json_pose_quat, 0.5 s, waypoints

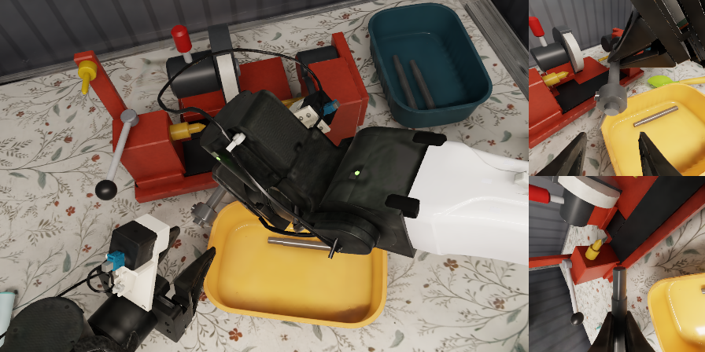R 319 -2 179, 63 33 -70, -50 -52 -70, 12. L 246 77 154, 69 -66 -30, -69 -73 0, 51. Camera 61 -12 625, 48 -4 -88, -22 -97 -8
{"right": {"position": [0.319, -0.002, 0.179], "rotation": [0.307, -0.839, 0.382, -0.237], "gripper": 0.012}, "left": {"position": [0.246, 0.077, 0.154], "rotation": [0.218, 0.748, -0.299, 0.551], "gripper": 0.051}}

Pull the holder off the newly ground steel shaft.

{"right": {"gripper": 0.000}, "left": {"position": [0.266, 0.058, 0.174], "rotation": [0.228, 0.730, -0.291, 0.574], "gripper": 0.050}}
